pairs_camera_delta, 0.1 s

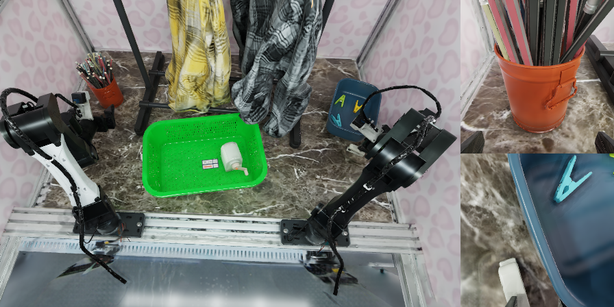R 460 -31 945, -18 3 98, 66 -74 14, 35. L -462 -162 966, 3 -75 66, 100 4 -1, 93. Camera 857, 2 -47 -88

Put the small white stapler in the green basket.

R: position x=-6 y=+10 z=+11 rotation rx=-1.7 ry=-0.8 rz=+1.5 grip=+1 | L: rotation rx=+0.0 ry=+0.0 rz=+0.1 grip=+1
